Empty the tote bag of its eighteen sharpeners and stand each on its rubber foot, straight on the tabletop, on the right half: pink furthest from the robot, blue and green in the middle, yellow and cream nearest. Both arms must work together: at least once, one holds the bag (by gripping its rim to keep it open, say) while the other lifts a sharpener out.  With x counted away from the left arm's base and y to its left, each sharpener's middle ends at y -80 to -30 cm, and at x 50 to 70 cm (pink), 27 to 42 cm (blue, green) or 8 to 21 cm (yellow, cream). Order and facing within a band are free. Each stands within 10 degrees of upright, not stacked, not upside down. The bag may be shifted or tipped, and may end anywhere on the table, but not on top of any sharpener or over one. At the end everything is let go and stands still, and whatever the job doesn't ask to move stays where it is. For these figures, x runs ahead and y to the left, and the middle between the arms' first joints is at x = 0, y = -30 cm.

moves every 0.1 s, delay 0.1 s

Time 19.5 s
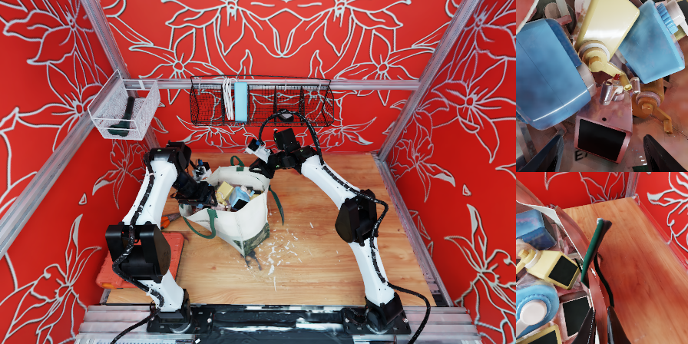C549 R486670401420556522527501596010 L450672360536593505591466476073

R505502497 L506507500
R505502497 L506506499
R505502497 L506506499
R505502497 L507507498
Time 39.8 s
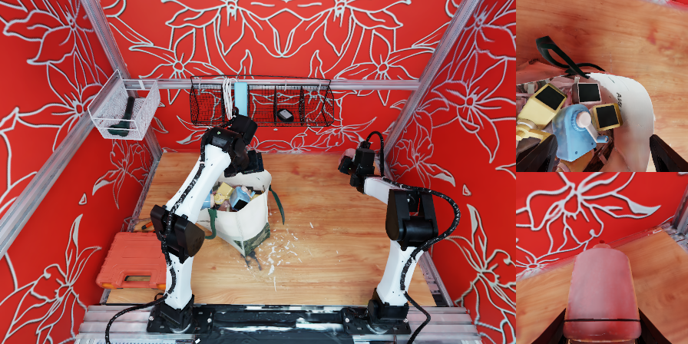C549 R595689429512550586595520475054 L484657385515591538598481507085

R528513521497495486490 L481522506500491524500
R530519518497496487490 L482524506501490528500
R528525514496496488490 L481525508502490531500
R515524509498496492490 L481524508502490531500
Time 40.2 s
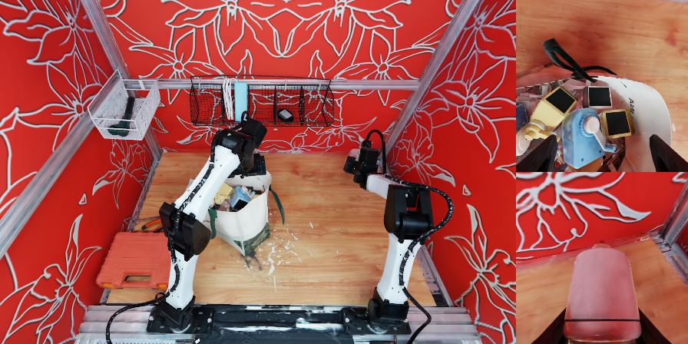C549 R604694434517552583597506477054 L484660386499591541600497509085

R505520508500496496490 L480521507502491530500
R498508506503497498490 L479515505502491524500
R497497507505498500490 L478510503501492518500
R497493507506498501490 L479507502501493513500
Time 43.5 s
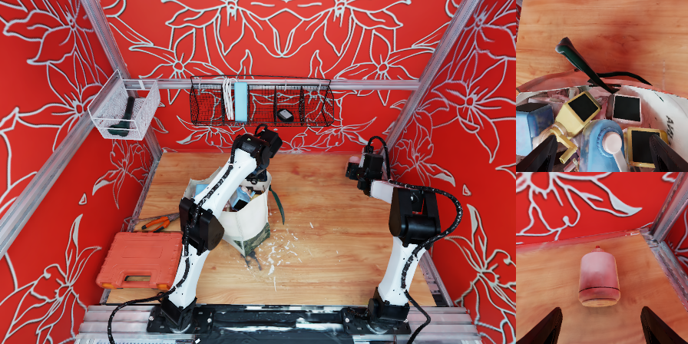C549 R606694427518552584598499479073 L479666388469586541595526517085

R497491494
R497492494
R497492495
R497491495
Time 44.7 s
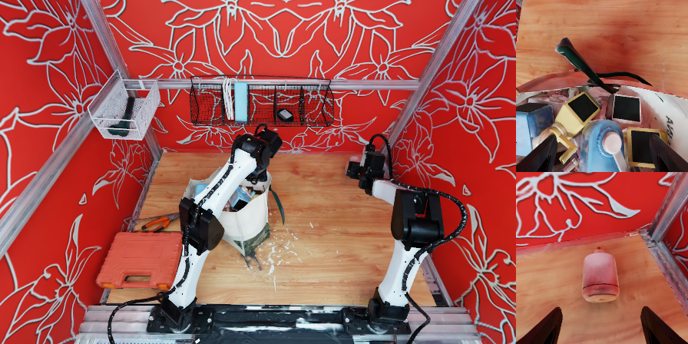C549 R605691425518552583598501479073 L479666388469586541595526517085

hold
L491494495501501499491
L483489490501501498491
L472483483502502497495
L466474482505501495500
L470475484506502495500
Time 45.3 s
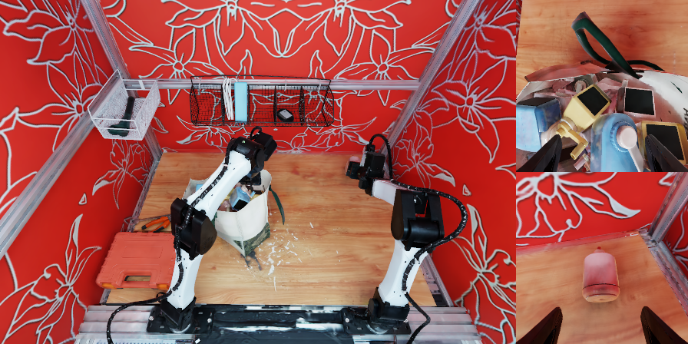C549 R605692425518552583598501479073 L473667383469587539595527516077

L471481485508502495500
L471489485508503496500
L473494487507502497500
L474490491509502497500
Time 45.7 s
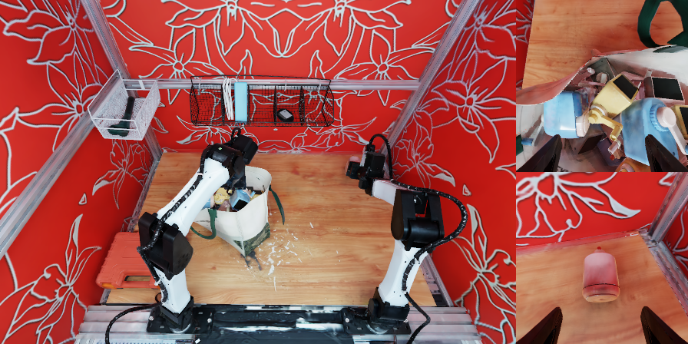C549 R605692425518552583598501479073 L462663376472586542596523516077

L478489494511503498500
L480492493510503499500
L483491496509503499500
L489491501508503499500
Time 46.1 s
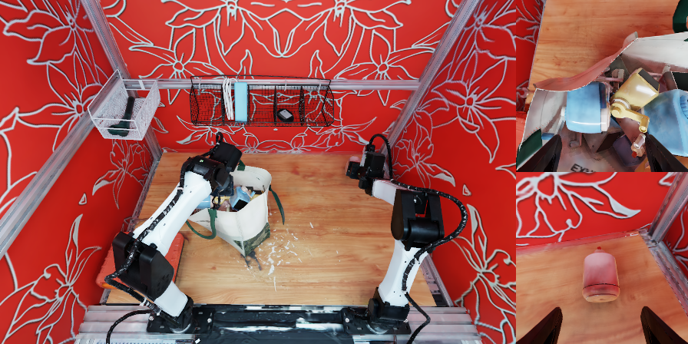C549 R605692425518552583598501479073 L453662371473584548596521517077

L491492502507502499500
L493494501506502500500
L493494499506502500500
L492494499506502500500
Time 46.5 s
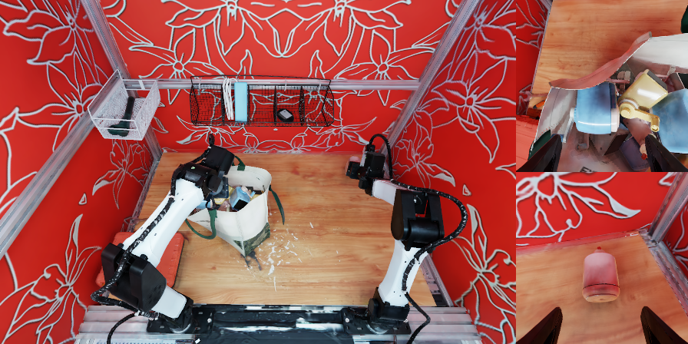C549 R605692425518552583598501479073 L450661369474581552597520516077

L492493499506501500500
L492493500506501500500
L493493501505501500500
L495494502504501500500
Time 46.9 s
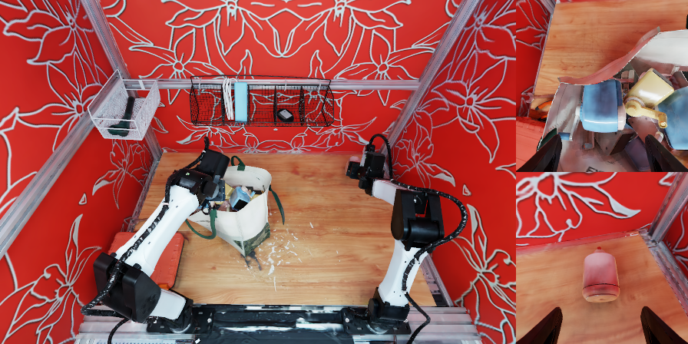C549 R605692425518552583598501479073 L448661368475580555597520515077

L497494503504500500500
L499494503503500499500
L499495503503500499500
L499494503503500499500
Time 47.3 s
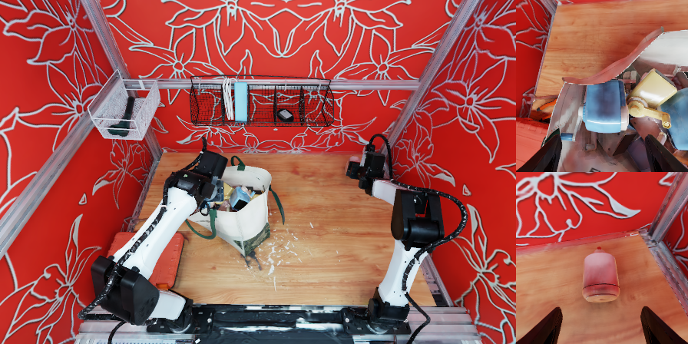C549 R605692425518552583598501479073 L447661368474579556597520515077

L499494503503500499500
L499495502
L500496502
L500498501
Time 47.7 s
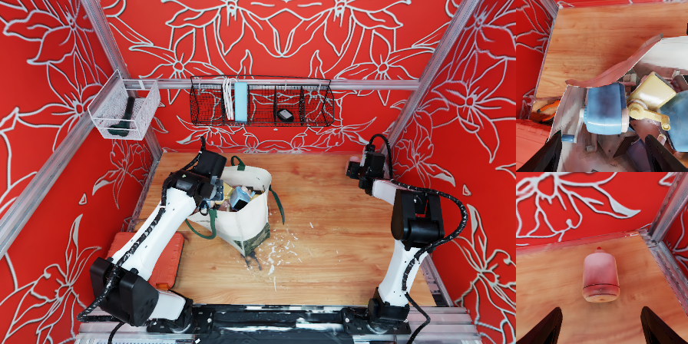C549 R605691425518552583598501479073 L447660368475578557597520516077

hold
hold
L501505503503499498500
L502510506505498496500
L500519511505498496500
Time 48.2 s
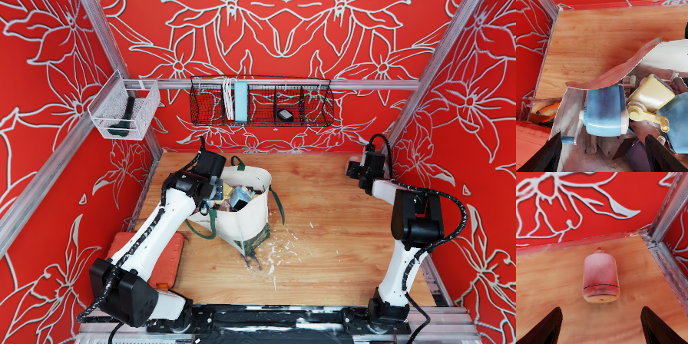C549 R605691426518552584598501479073 L447661369475577558597519516077

L498522517505498496500
L497522521504498497500
L498519522504499497500
L501515519
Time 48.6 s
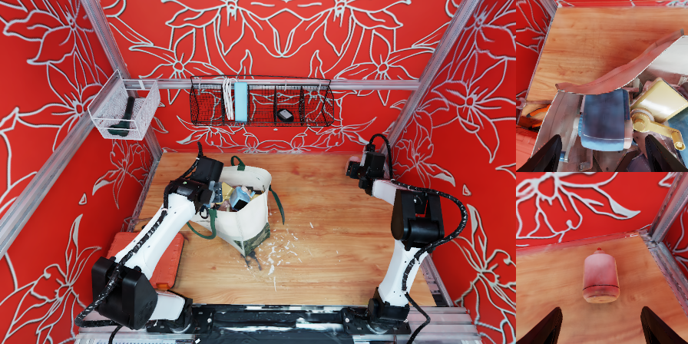C549 R605691426518552584598501479073 L445667372476576560597515519077

L501516516
L501516513
L500516512
L500516510
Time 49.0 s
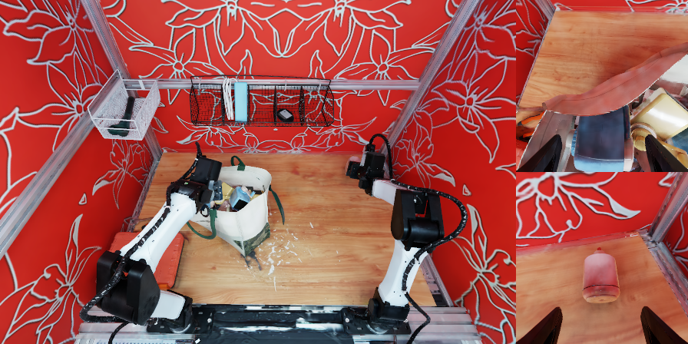C549 R605691426518552584598501479073 L444670376477575562597513520077

L501513508
L500512507
L500513507
L499515507
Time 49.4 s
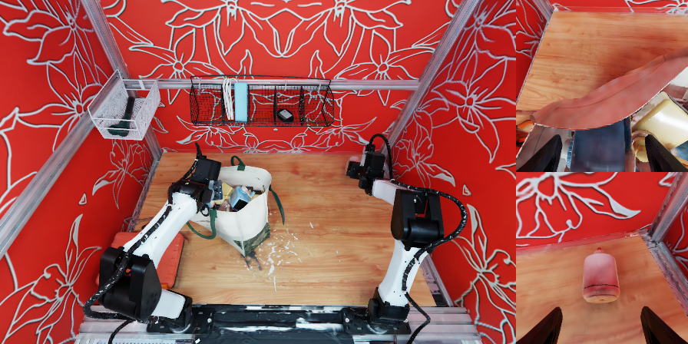C549 R605691426518552583598501479073 L444672378477574563597513520077

L500515506
L500512504
L501510503
L501509502
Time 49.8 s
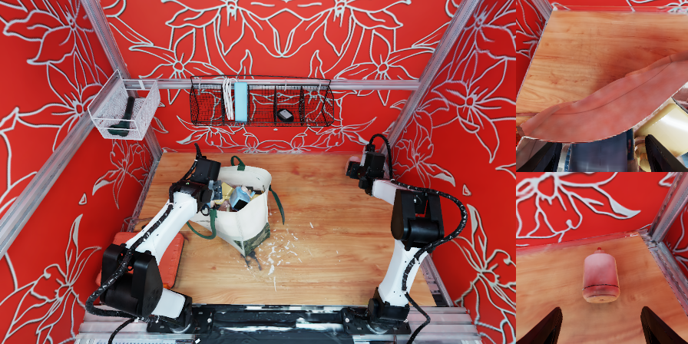C549 R605691426518552583598501479073 L444674379477574563597513520077

L501509502
L501509501497500501500
L501508501
L501505500
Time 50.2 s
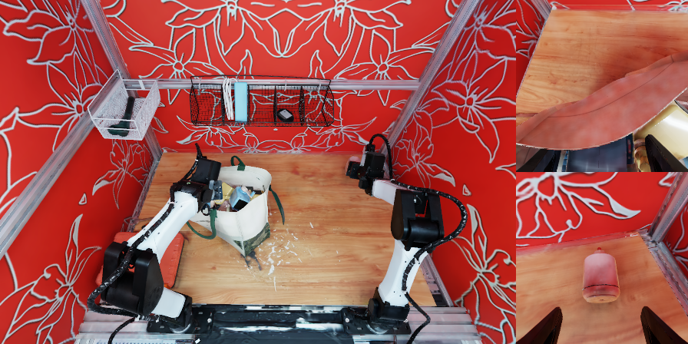C549 R605691426518552583598501479073 L444675380477575562597513519077

hold
hold
hold
L500500499500500500460
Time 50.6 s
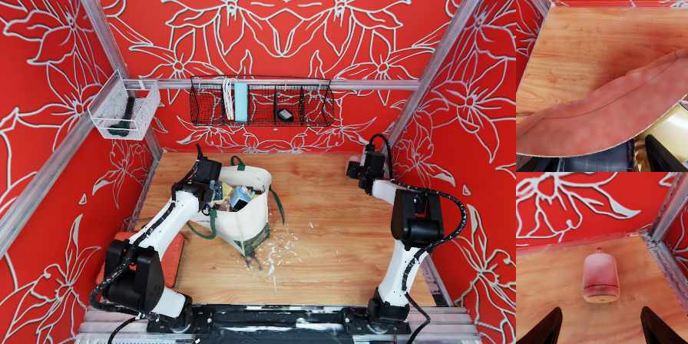C549 R605691426518552583598501479073 L444676380477576561597514519077

L500500499500500500460
L500500499500500500460
L501500499500500499460
L500500500500500499460
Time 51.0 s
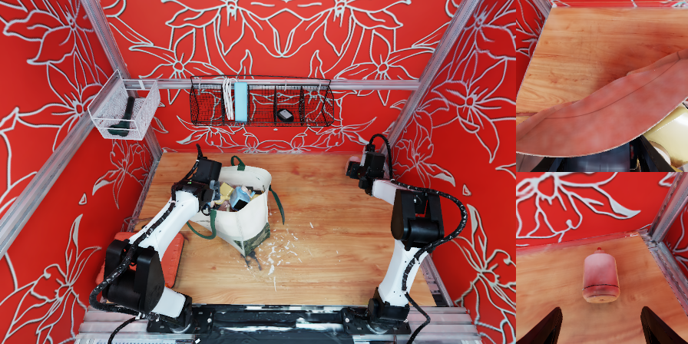C549 R605691426518552583598501479073 L443676380476575561597515520061

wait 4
R489497491497502502510 L503493496
R478493481495504505510 L504486493
R470489471493506507505 L506479490
R468481463492509508500 L509472489
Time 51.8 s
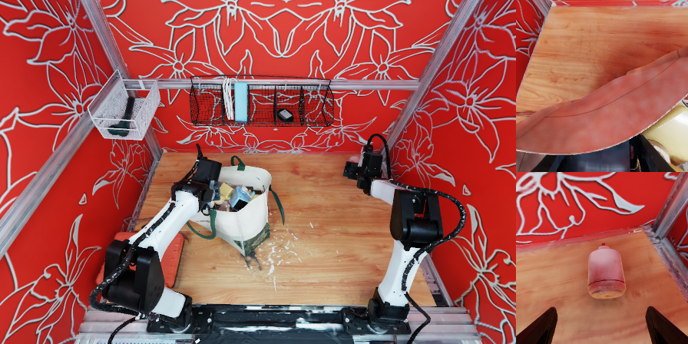C549 R601692424516555582598502479082 L444676379476576560597515519060

R472478458492511508500 L510465490503500499490
R478480455492513508500 L514462493505501497490
R481487451491514508500 L517460496506502495490
R483491450491514507500 L520459499506503494490
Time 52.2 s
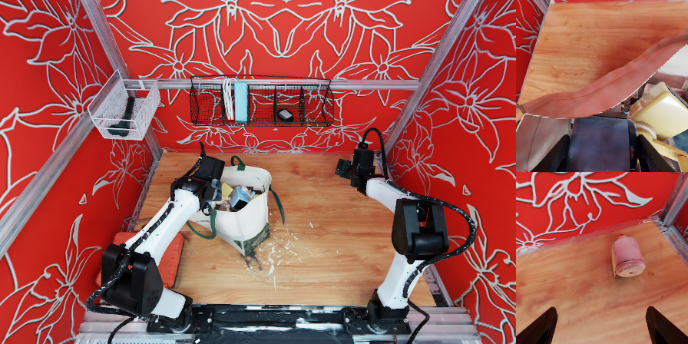C549 R590683416516559579596510474082 L447671376478578559597516517060

R491496460492511505500 L514467500505502495490
R493494460493512504500 L513469499505501495490
R493491458494512505500 L515470498504502495490
R489487452495513505500 L519466498505503493490
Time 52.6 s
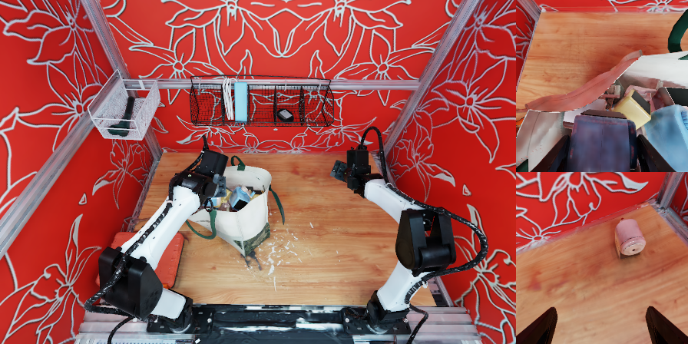C549 R583680408518564575593515465082 L452664375484578561599510513060

R492488461496510504500 L515470500505501494490
R494487460497511504500 L516471499504501494490
R496490458497512504500 L519470497503502493490
R493486452497513505500 L524465498504503491490
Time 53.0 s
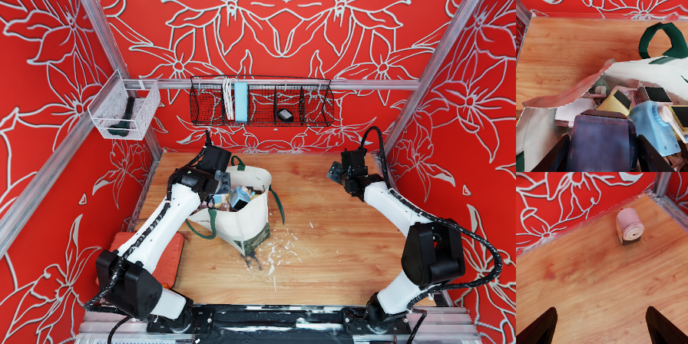C549 R577674399518566573589520459082 L458658374491578563600504509060

R496489460498510504500 L518472499504501493490
R497488460499511504500 L520475498502501492490
R498490458499512505500 L523475497501501491490
R495488452499512505500 L530468498502503488490
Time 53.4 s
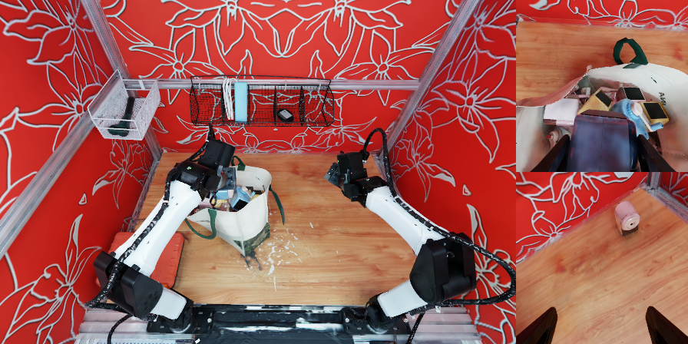C549 R572668390519566573585527454082 L465650373500577564600497505060

R498491461499510503500 L522473499503502490490
R500490461500510504500 L524474497502501489490
R500492459501510505500 L528476497500501488490
R496488453502510506500 L536471497500502485490
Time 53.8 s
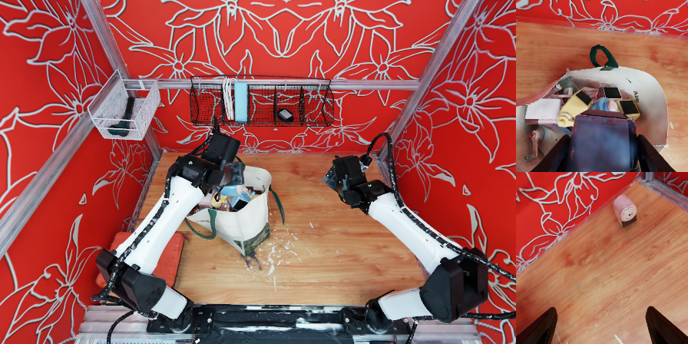C549 R567663381518565574580535450082 L473644372510577564599487501060

R499490461501508504500 L527476498501501488490
R501491463501509505500 L526479497499500487490
R500493462501508506500 L529481497498499486490
R495488457503508507500 L537478498497500483490
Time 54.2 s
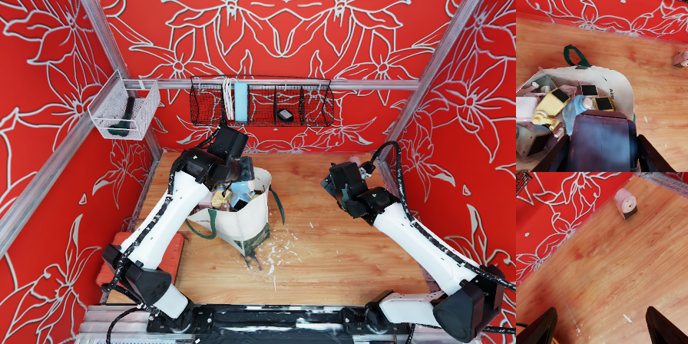C549 R562658372514564576574544449082 L482639371521576562597475499060

R499491464503506505500 L529482498499499486490
R500493465502505505500 L528485498497499486490
R498495465501504505500 L530487498496498486490
R493494460502503506500 L537485499495498484490
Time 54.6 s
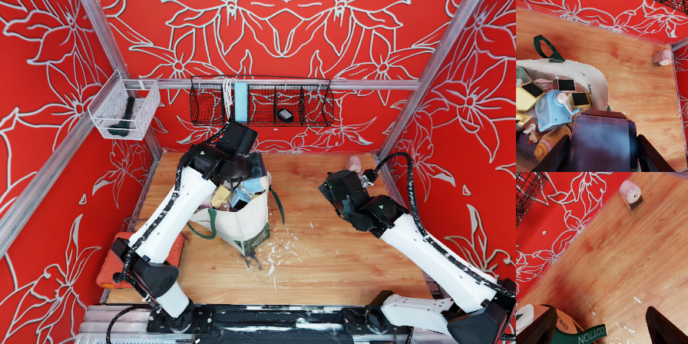C549 R556652362508561579569554451082 L491636370531576558593463499060

R498496468501503504500 L528488499496499487490
R499497470501502504500 L527492498494498488490
R496497469501500504500 L528495498493497487490
R488494464502497505500 L536496498492497486490
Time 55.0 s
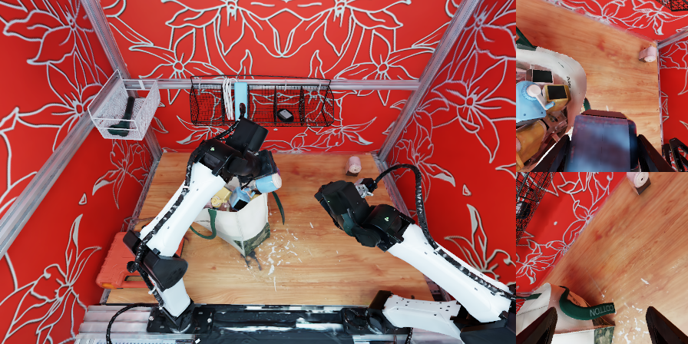C549 R549650353499560580565561455082 L500635369539576553588453503060

R495496472502499503500 L528496498494498489490
R497498474502498502500 L527499498493497489490
R494498473502496501500 L526502497491496490490
R488497467502493501500 L531505495489495489490
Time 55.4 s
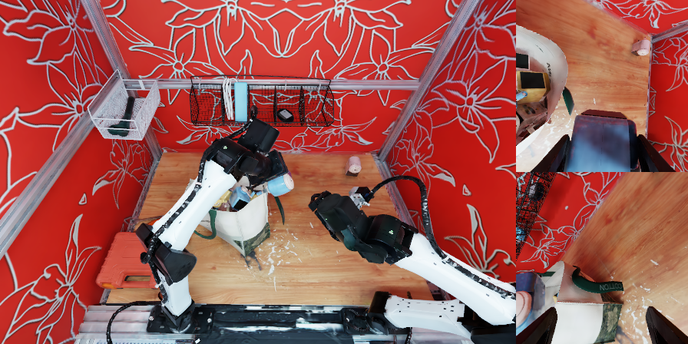C549 R541648344488558580564566461082 L509638368544577546584446509060

R496500476501496500500 L525502497492496491490
R499501480501497499500 L524510493489496493490
R499500481502497498500 L524514491487495494490
R498499481502496498500 L524515491487495495490
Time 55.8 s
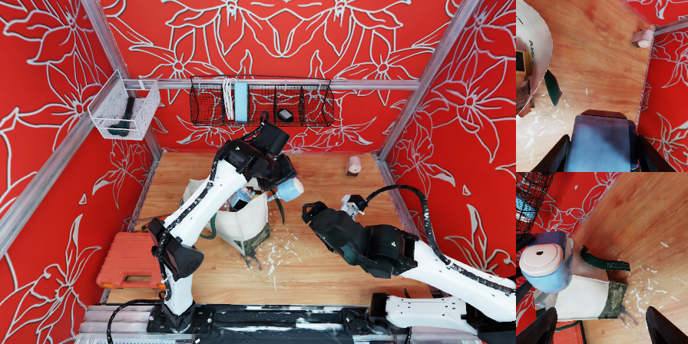C549 R533647336477558578565569468082 L516643366547580538580444518060

R504499487502498497500 L521520488486495497490
R512499497502502497500 L516519487487494498490
R515499500503504497500 L511517487488494499490
R515499501503504497500 L509517488489495500490
